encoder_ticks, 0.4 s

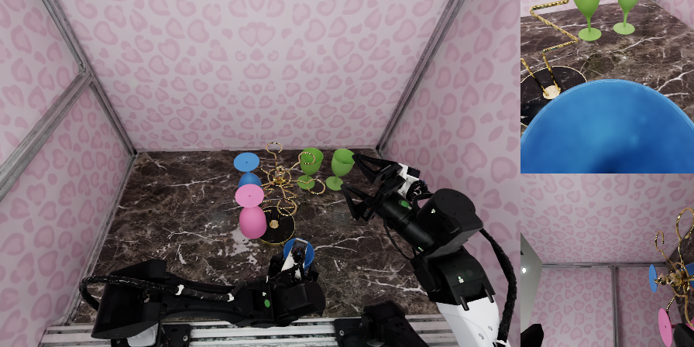R joints 11 39 59 -21 -20 90, 242 -196 432, 85 53 -2, -2 0 -100, 93. L joints -86 99 60 -7 -52 -40, 164 -99 153, 81 -36 -46, -40 -92 3, 77. Camera -102 16 858, 64 -2 -77, -3 -100 0
2176,2486,2715,1811,1819,3074,93,1073,3176,2731,1974,1456,1591,77

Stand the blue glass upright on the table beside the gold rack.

2176,2486,2715,1811,1819,3074,94,1135,3231,2775,2033,1475,1681,65
